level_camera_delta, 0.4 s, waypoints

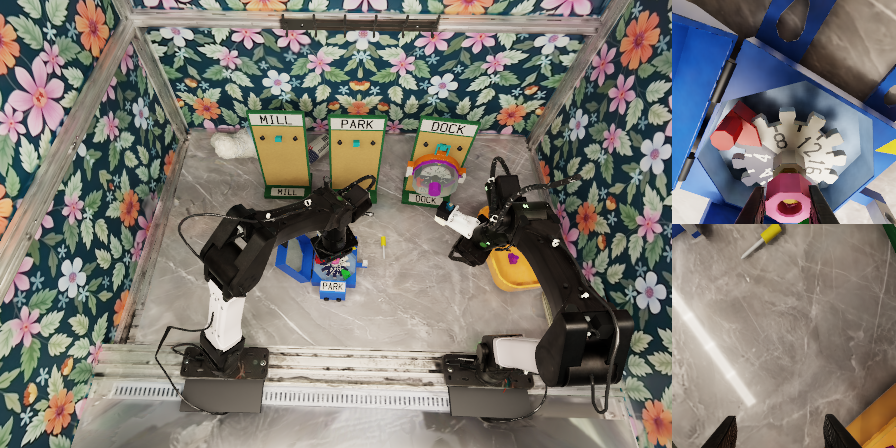R 288 835 427, -29 93 21, 60 0 80, 52. L -7 931 450, 0 100 -1, 90 0 44, 25. Camera 990, 0 86 51, 100 0 0

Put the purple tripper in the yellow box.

R500500500500500500501 L500503499500597500494
